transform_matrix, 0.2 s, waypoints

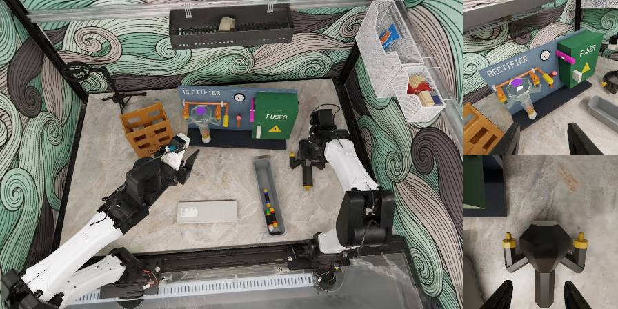R 327 -322 111, 31 -5 -95, -15 -99 0, 49. L 283 75 294, 80 -53 -26, -58 -79 -17, 49. Camera -103 -26 992, 46 -2 -89, -7 -100 -1
right matrix: 0.941 -0.147 0.305 0.327 -0.140 -0.989 -0.046 -0.322 0.308 0.000 -0.951 0.111; gripper: 0.049
left matrix: 0.118 -0.583 0.804 0.283 -0.294 -0.794 -0.532 0.075 0.949 -0.174 -0.265 0.294; gripper: 0.049

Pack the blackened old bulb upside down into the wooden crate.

right matrix: 0.979 -0.135 0.151 0.296 -0.132 -0.991 -0.030 -0.325 0.154 0.009 -0.988 0.092
left matrix: 0.118 -0.583 0.804 0.283 -0.295 -0.794 -0.532 0.076 0.948 -0.174 -0.266 0.294; gripper: 0.050
